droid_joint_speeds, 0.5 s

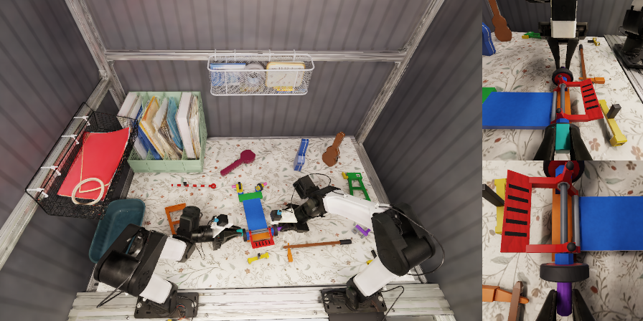R joints 23 95 53 -38 -32 -71, 238 -99 52, -9 55 -83, 99 15 -1, 13. L joints -19 88 14 44 59 28, 212 74 86, 15 -96 -25, -99 -15 0, 12. Camera -107 67 894, 63 -1 -78, -2 -100 0

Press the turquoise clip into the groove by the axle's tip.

[0.00, 0.00, 0.00, 0.00, 0.00, 0.00, 1.00, -0.03, 0.01, 0.00, 0.00, -0.04, 0.02, 1.00]
